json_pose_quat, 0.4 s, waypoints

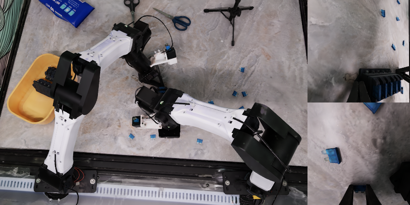R 177 -30 14, -1 -2 -100, 100 -1 -1, 17. L 333 -3 19, -40 -60 -69, -80 -13 58, 0. Camera -2 -5 845, 31 3 -95, 1 -100 -3
{"right": {"position": [0.177, -0.030, 0.014], "rotation": [0.001, 0.711, 0.703, -0.010], "gripper": 0.017}, "left": {"position": [0.333, -0.003, 0.019], "rotation": [0.390, 0.753, -0.530, 0.008], "gripper": 0.000}}

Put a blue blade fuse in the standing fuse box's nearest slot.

{"right": {"position": [0.160, -0.048, 0.044], "rotation": [0.001, 0.771, 0.637, -0.006], "gripper": 0.010}, "left": {"position": [0.335, 0.008, -0.002], "rotation": [0.360, 0.763, -0.536, -0.007]}}
